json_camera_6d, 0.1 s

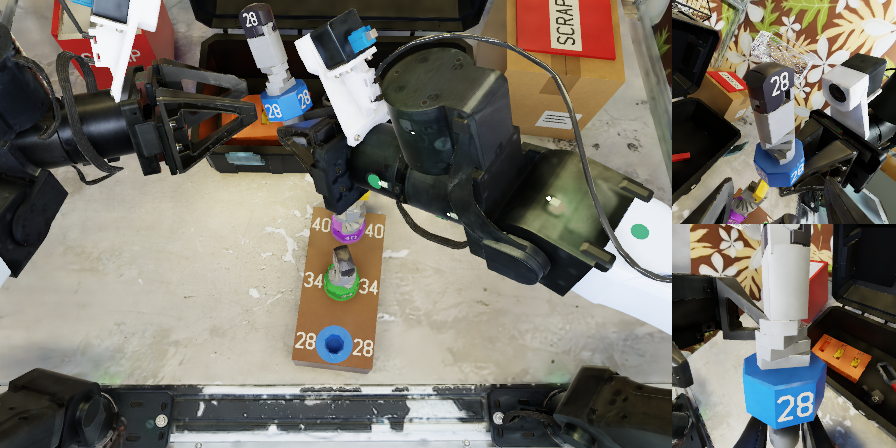R -34 -87 481, -73 -33 60, 66 -57 49, 20. L -88 -110 454, 96 -22 17, 26 53 -81, 63. Camera 721, 2 -35 -94
{"right": {"position": [-0.034, -0.087, 0.481], "rotation": [-0.180, -0.748, -0.639, 0.658, -0.574, 0.486], "gripper": 0.020}, "left": {"position": [-0.088, -0.110, 0.454], "rotation": [-0.086, -0.819, -0.567, 0.264, 0.530, -0.806], "gripper": 0.063}}

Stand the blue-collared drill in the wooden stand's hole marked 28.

{"right": {"position": [-0.034, -0.087, 0.481], "rotation": [-0.180, -0.748, -0.639, 0.658, -0.574, 0.486], "gripper": 0.005}, "left": {"position": [-0.064, -0.120, 0.458], "rotation": [-0.111, -0.820, -0.561, 0.268, 0.519, -0.812], "gripper": 0.064}}
